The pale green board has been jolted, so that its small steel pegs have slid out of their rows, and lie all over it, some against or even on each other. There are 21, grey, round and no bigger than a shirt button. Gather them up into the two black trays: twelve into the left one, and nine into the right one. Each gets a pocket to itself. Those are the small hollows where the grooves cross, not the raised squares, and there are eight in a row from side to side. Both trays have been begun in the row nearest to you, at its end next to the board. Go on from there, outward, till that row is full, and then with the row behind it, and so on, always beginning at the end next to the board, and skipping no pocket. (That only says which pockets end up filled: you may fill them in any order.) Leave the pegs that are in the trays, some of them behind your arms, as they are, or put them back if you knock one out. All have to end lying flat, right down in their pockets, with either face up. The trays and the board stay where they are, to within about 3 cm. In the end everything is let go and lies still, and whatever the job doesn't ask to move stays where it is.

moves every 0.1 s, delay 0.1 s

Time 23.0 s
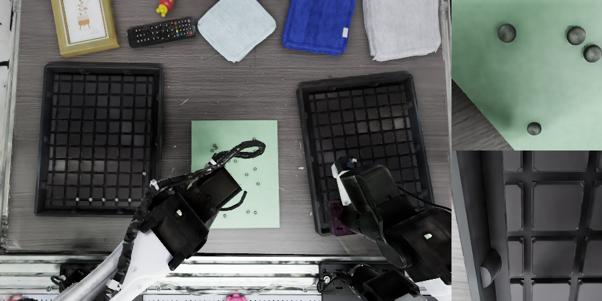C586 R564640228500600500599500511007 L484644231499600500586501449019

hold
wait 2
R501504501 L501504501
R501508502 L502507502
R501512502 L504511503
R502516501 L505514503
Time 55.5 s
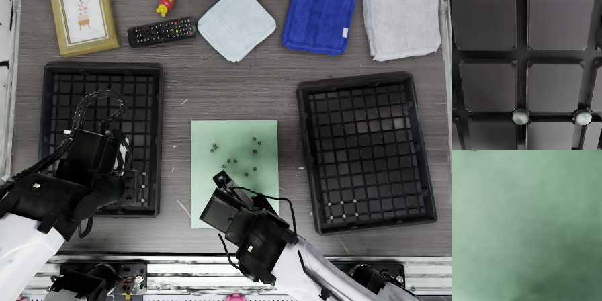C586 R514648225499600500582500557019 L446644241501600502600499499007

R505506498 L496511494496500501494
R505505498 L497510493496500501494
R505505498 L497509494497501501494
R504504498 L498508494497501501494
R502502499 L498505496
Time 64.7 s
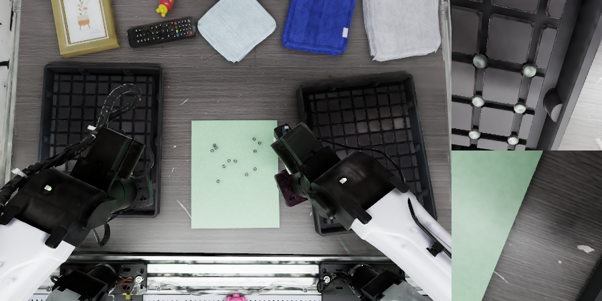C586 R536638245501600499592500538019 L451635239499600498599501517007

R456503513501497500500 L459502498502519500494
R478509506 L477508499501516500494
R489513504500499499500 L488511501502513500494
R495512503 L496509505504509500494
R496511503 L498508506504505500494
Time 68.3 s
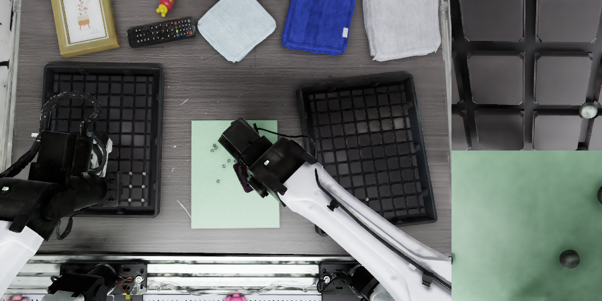C586 R520649250500600499590500543020 L437643241500600502600500499007

L500511494497500500494
L500510493496500500494
L500510493496500500494
L500510493496500500494
L500508494497500500494
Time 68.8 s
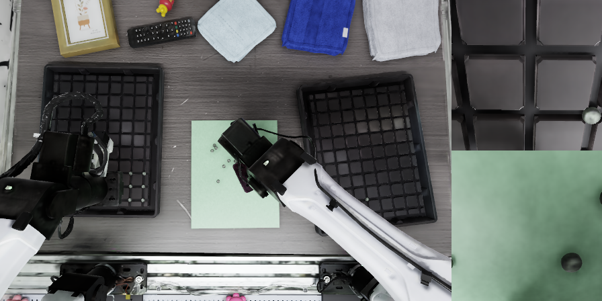C586 R520650250500600499590500543020 L437645240500600501600500499007

L500504496
hold
hold
hold
R500500500501500500480 L500500499500500500514
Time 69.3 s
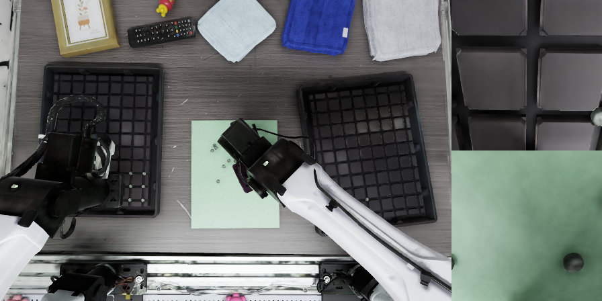C586 R519650250500600499590500543020 L437646239500600499600500499007

R501500500501500500480 L500500499500500500514
R500500500500500500494 L500500500500500500511
R500500501500500500494
R500500501500500500494
hold
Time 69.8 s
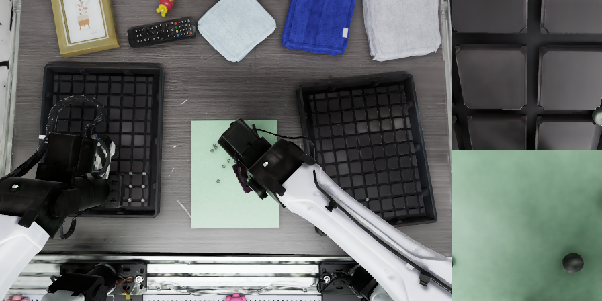C586 R520650250500600500590500543007 L437646239500600499600500499019

R500494501 L500495501
R500488500 L500490501
R501476500 L501482501
R502464500 L502473502500501500500
R509454498501502501494 L513470504501505500500
R518448495502504502494 L522472502501508500500
R539453487502507502494 L542482499500512500500
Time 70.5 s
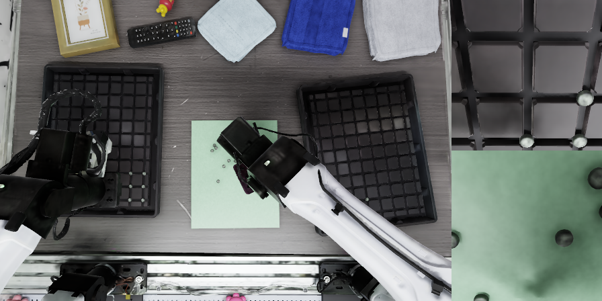C586 R521644249502600498590499543007 L438641240500600499600500497019

R555463481501509501494 L555489499499513500500
R571478473500510499494 L568493502499513500500
R575487471499510499494 L575497505499512501500
R575491471500508500494 L578497506500511500500
R574491473501507501494 L579497506501510500500
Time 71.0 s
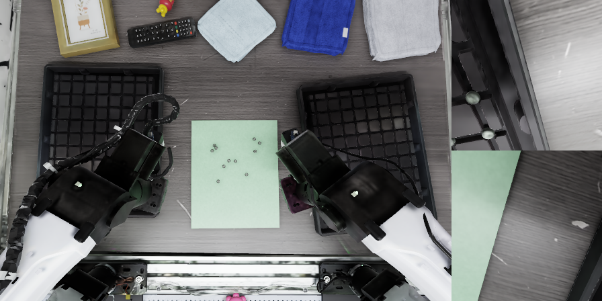C586 R544635240501600499596499529007 L463638240499600498596501472019

R573491473502506501494 L574496506501509500500
R572492472501504501494 L571497505500510500500
R568494472500503501494 L554501503500510500500
R564495472500502500494 L540505501499510501500
R549500476499499500494 L521511498499507501500
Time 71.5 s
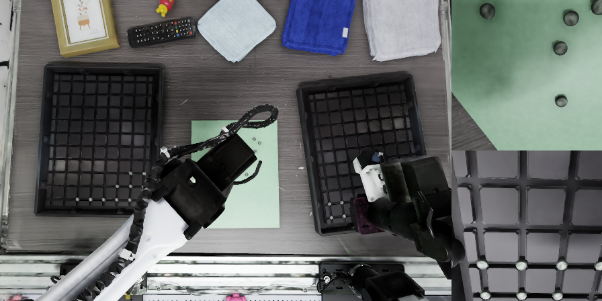C586 R575634230500600501599499511007 L492639242500600500589500455019

R536505480499498501494 L512514499499505501500
R519511487499496501494 L507513499500504500500
R508514493500495501494 L505513499
R501512500502495501494 L503511498
R500509504504496501494 L503508497
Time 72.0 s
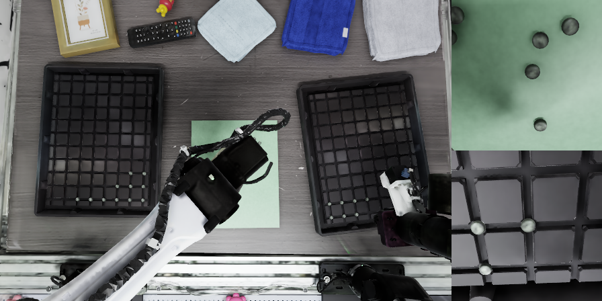C586 R587638222500600497600500507007 L495642243500600500587500451019

R500504506504497501494 L503505497
R500501505503498501494 L503505497
R499498504503498501494 L502505496
R499498503 L502505496
R499498502 L502504497
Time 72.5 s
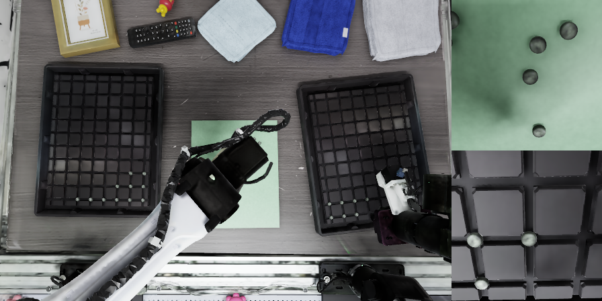C586 R587640223501600499600499509007 L495643243500600500587500450019

R499498501 L501503498
R499498501
R499498501
R500498501
hold
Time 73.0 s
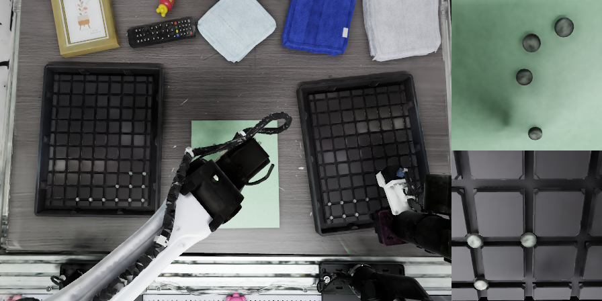C586 R587640223501600500599499511007 L496644242499600500586501450019

hold
hold
hold
R499503500 L501503500
R500507501 L502507500
R501511501 L503511500
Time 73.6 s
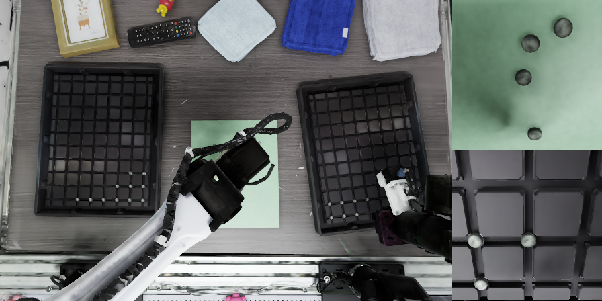C586 R587640223500600500599500511007 L496644242499600500586501449019

R501513501 L503513500
R501513501 L503512501
R501512502 L502510501
R501510502 L502507502
R501508502 L501506501
